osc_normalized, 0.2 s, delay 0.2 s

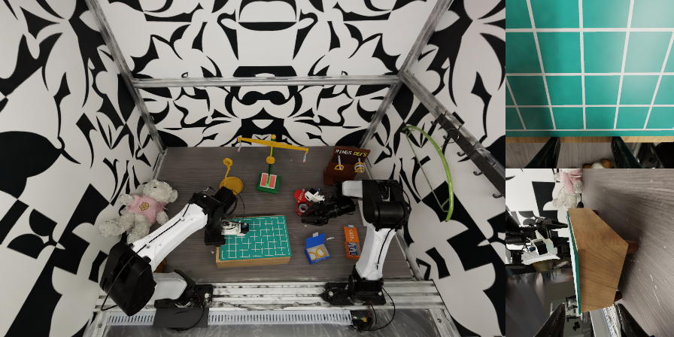R 255 -150 104, -19 96 -22, 4 -21 -98, 43. L 174 188 118, -1 -1 -100, -100 -4 1, 45. Camera -123 63 903, 62 -1 -78, -1 -100 0

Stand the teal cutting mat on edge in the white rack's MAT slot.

[0.000, 0.000, 0.000, 0.000, 0.000, 0.000, 0.05, 0.004, -0.067, -0.001, 0.002, 0.006, 0.003, 0.02]
